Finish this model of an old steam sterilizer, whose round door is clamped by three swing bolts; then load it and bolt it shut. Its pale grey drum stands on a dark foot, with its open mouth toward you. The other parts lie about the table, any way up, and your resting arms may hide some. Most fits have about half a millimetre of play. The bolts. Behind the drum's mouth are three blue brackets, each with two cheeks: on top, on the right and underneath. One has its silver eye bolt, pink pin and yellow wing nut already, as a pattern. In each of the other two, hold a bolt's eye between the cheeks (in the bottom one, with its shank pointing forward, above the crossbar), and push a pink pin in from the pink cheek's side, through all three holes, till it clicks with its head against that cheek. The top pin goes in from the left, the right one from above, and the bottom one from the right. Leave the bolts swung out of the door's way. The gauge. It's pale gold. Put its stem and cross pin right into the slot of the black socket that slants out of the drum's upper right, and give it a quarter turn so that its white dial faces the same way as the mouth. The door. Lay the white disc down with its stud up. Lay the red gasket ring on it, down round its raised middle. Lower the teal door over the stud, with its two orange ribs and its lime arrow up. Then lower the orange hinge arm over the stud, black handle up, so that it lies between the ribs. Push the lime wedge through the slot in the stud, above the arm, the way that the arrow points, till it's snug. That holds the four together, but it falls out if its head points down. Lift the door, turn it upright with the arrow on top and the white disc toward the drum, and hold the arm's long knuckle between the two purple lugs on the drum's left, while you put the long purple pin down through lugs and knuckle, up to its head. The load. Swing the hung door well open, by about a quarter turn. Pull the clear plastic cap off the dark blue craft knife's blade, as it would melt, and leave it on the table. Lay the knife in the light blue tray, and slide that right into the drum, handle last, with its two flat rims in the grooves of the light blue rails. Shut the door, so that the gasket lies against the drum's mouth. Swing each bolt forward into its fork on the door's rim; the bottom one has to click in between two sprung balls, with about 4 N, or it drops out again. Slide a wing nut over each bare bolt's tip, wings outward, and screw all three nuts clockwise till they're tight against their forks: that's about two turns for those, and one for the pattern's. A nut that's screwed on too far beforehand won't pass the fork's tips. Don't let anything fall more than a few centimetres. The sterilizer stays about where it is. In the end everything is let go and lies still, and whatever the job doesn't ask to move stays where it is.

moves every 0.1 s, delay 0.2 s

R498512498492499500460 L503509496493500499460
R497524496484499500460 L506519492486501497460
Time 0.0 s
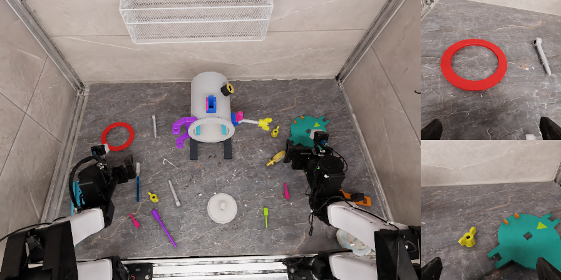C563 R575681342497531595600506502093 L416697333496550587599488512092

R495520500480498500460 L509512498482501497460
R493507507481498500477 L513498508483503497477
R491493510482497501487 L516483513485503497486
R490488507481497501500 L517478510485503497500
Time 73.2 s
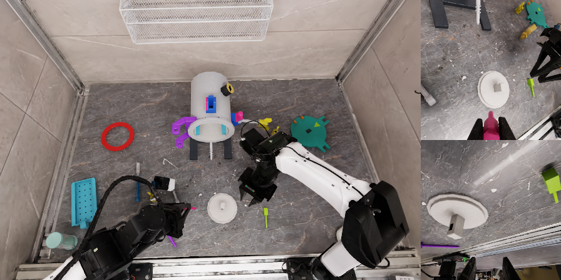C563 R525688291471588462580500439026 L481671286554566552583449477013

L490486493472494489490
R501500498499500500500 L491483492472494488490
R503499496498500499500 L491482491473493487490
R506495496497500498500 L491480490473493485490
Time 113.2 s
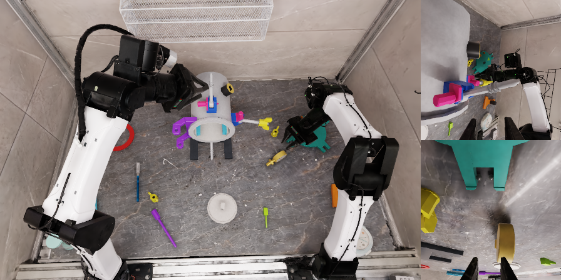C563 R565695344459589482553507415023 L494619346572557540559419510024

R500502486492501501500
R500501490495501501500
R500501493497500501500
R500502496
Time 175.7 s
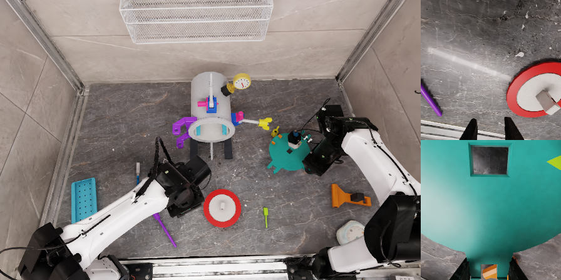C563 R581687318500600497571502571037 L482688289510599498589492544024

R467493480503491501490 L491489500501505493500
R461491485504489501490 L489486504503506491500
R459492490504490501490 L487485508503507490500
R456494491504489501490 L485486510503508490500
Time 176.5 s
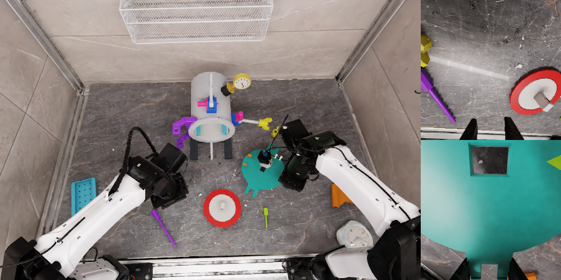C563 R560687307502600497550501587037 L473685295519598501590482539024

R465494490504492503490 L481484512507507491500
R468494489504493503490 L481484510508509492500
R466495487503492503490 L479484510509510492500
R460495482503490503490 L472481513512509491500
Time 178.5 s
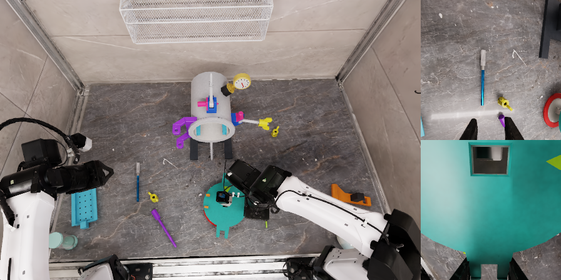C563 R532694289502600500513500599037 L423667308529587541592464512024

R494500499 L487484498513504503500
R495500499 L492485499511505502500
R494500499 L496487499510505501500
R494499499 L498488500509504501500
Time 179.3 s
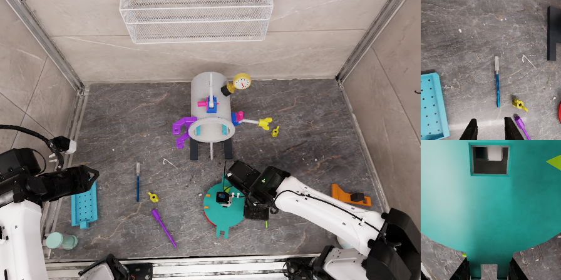C563 R532695289502600500513500599037 L413664306523584549595469508024

R495498499 L501488501508503501500
R497498499 L504488501508503500500
R498498500 L506489502507503500500
R499498500 L506490502507503499500
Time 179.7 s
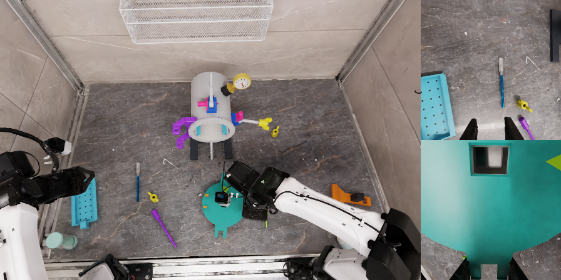C563 R531695289501600501514499599037 L411663306522583551595471507024

R499498500 L505490502506503499500
R499498500 L505491502506503499500
R500498500 L504492502505502499500
R500498500 L503494502504501499500
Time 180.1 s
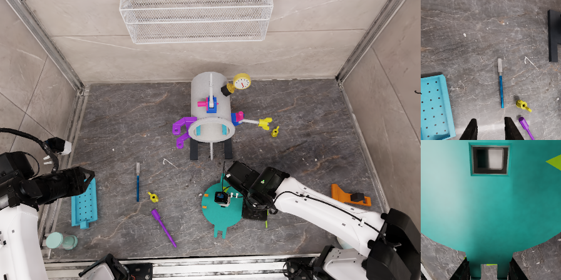C563 R530695288500600500514500599037 L412663306522582552595471506024

R500498501 L502497502
R500498501
L499500502
L498500501
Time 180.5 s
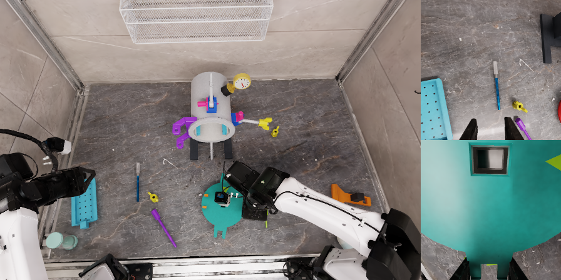C563 R530695288500600500514500599037 L413661306524580555595469503024

hold
hold
hold
hold
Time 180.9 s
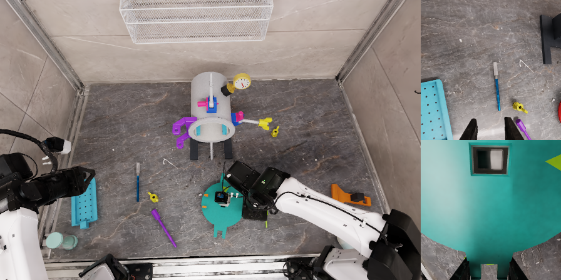C563 R530695289500600500514500599037 L413661306524580556595470503024

R498502501
R497505502500500502490
R496507503
R498509502
R501512499
R503513497
R503510497
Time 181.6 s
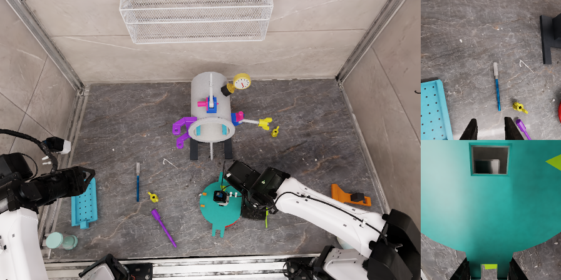C563 R529695289497600501514499599037 L413661306524580556595470503024

R501507499
R500505499
R501505499
R501505499
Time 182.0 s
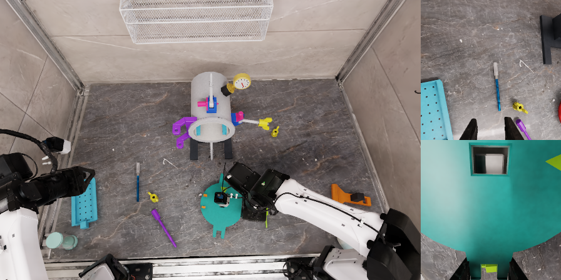C563 R529697289498600501514499599037 L413661306524580556595470503024

R502505499
R501504499
R501503499
R501502500
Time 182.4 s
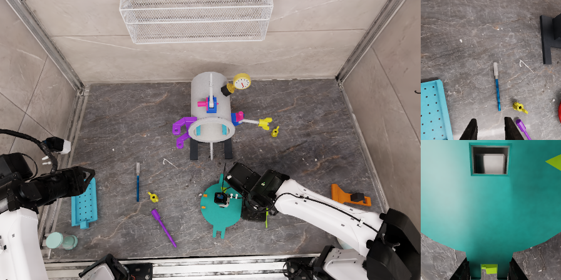C563 R529697289497600501514499599037 L413661306524580556595470503024

R501502500
R501502500
R501502500
hold
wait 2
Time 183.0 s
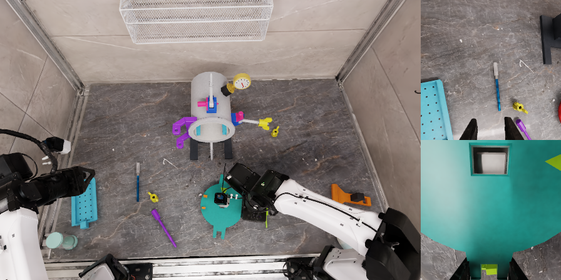C563 R530698288498600501514500599037 L413661306524580556595470503024

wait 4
R500500501
R500501501
hold
R500501501
R500502501
R500502501
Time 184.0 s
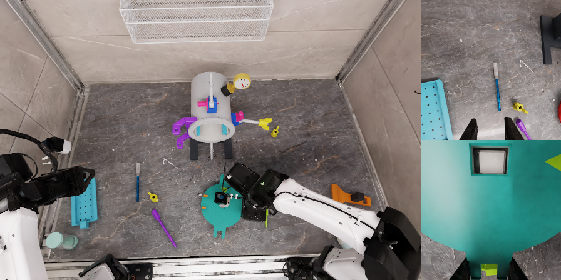C563 R530698289498600500514500599037 L413661306524580556595470503024

R500503501
R499503501
R500504500
R500505500
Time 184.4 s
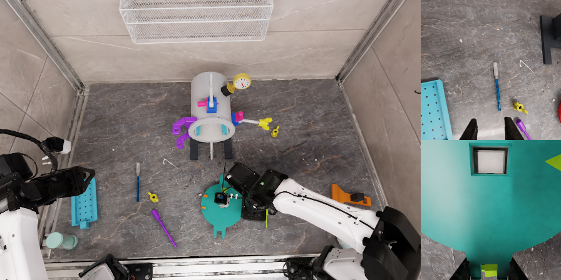C563 R530699289498600500514500599037 L413661306524580556595470503024

R500506500
R501507500
R501506500
R501505500
R500504500
R500504500
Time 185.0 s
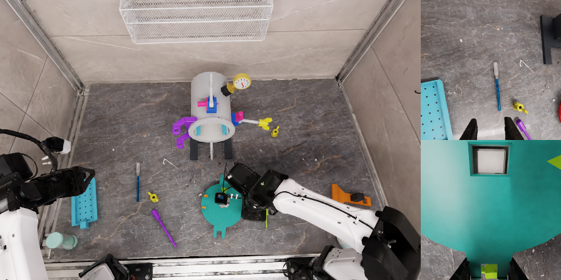C563 R530699289497600500514500599037 L413661306524580556595470503024

R500504500
R501504500
R501503500
R501502500
hold
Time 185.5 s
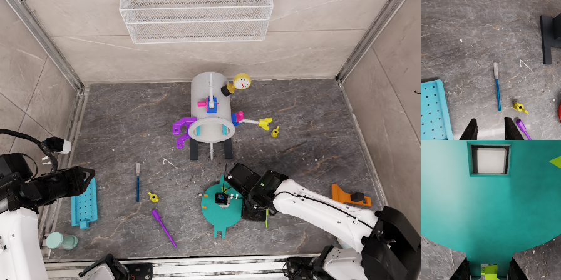C563 R530700289497600500514500599037 L413661306524580556595470503024

hold
hold
R502501500499500499490
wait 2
R501500499
R501500499499499499490
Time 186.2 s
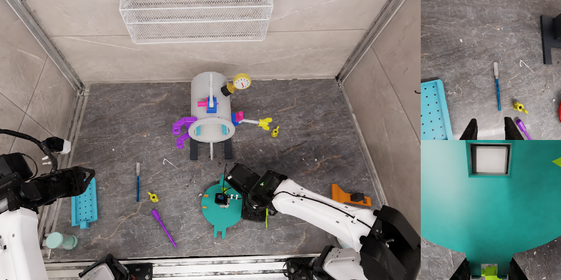C563 R530700289498600500514501599037 L413661306524580556595470503024

hold
R502500499
R501498499
R500495499
R500495500
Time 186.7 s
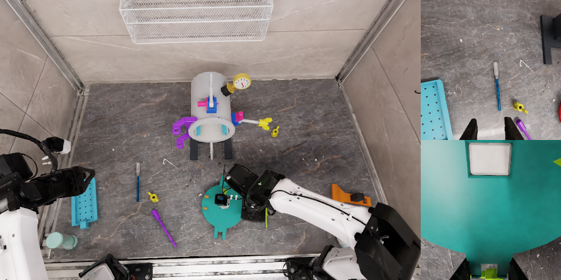C563 R530702288499600498514502599037 L413661306524580556595470503024

R500495500
R499495500
R499495500
R499496500
R499498500
hold
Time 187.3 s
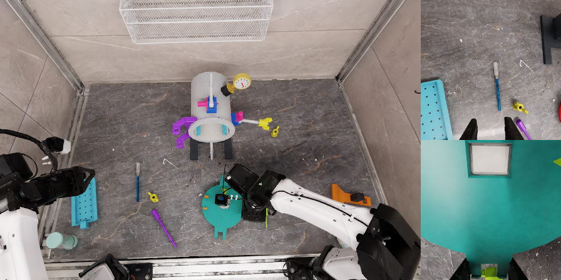C563 R530701288499600499513501599037 L413661306524580556595470503024

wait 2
R501500500500500499490
R503500499500500498490
R503499499500501496490
R503499499499501495490
R502498499499501494490
R500498500499501494490
R498500501500502495490
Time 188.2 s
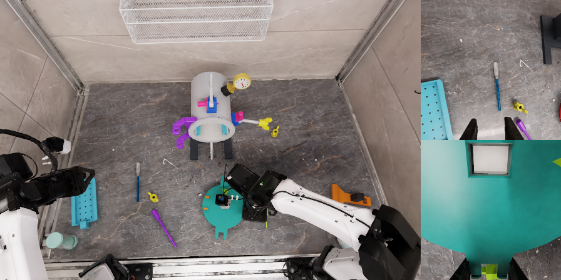C563 R531700288500600499513501599037 L413661306524580556595470503024

R497502502500502495490
R496503502500502496490
R496505503500502497490
R496507502500502497490
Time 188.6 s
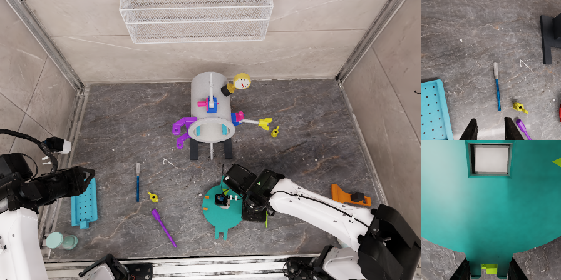C563 R531699288503600499513500599037 L413661306524580556595470503024

R497508502
R497508502
R498508502
R498508501
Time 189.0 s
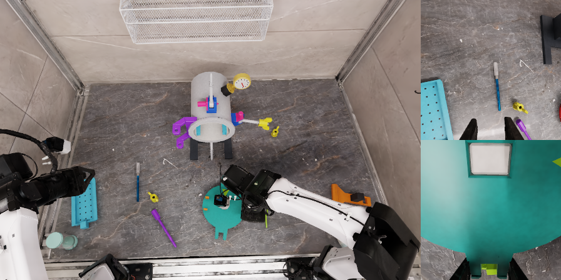C563 R531700288505600499513500599037 L413661306524580556595470503024

R498508501
R498508500
R498507500
R498507500
R499506500
R499503501
hold
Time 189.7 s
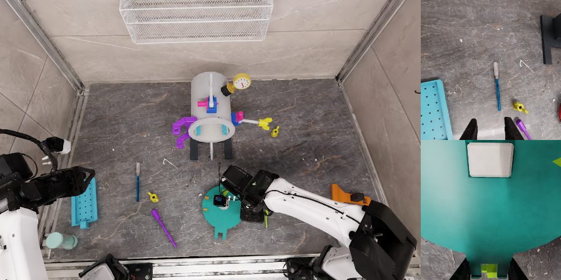C563 R531702288506600498514501599037 L413661306524580556595470503024

hold
hold
R498504502
R497507503501500502490
R497508503
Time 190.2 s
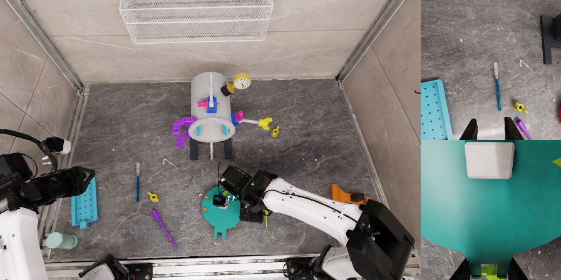C563 R531702288507600498515501599037 L413661306524580556595470503024

R498508502
R500508500
R501509500499499500490
R502507499
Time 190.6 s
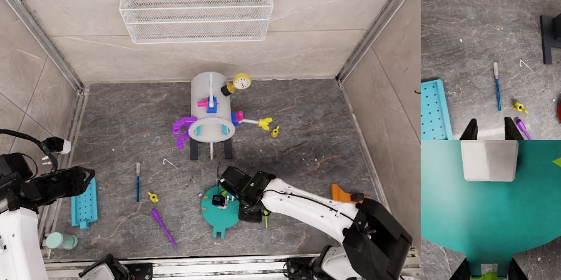C563 R530704289505600500515500599037 L413661306524580556595470503024

R503507498
R504506498
R504505498
R504503498
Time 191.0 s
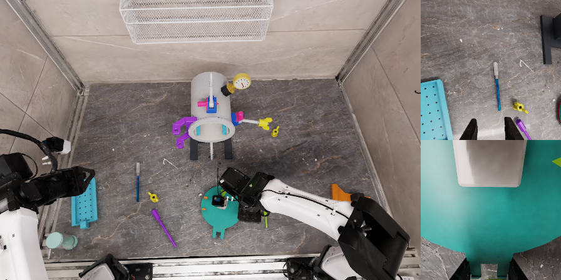C563 R530706289505600500515500599037 L413661306524580556595470503024

R504502498
R504502498
R504502498
R504502498
R503501498
R503501498
R503501498
R503501497
R503501497
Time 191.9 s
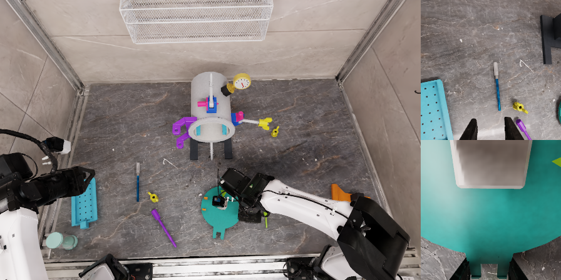C563 R530707289505600500515499599037 L413661306524580556595470503024

R502501498
R502501498
R502501498
R502501498
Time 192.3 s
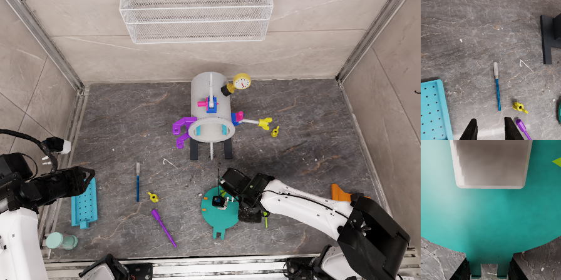C563 R530707289505600500514499599037 L413661306524580556595470503024

R502501498
R502501498
R502501498
R502501498
R502501498
R502501498
R502501498
R502501498499501498515
R502501498499501498515
R501500499499501499511
R497497503
